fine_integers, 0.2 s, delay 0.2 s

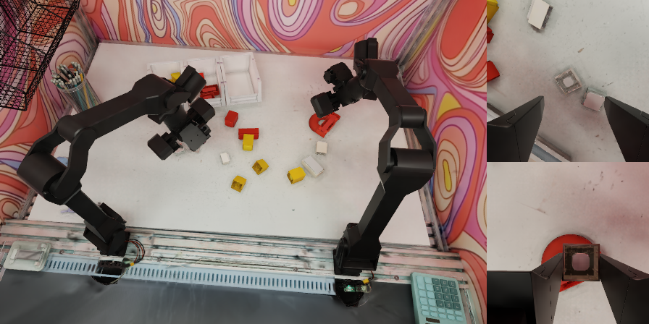R 446 -265 102, 37 20 -91, 52 -85 2, 27. L 283 143 100, 18 -8 -98, -73 65 -19, 54. Camera -159 -29 811, 47 2 -88, 8 -100 2
44597,-26545,10196,-28648,-8127,-6480,2693,28334,14331,9969,-12334,27385,-2290,5445

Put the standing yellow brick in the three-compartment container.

50686,-14289,12049,-28379,-6348,-7802,0,27589,14630,9894,-12653,27384,-2476,5568
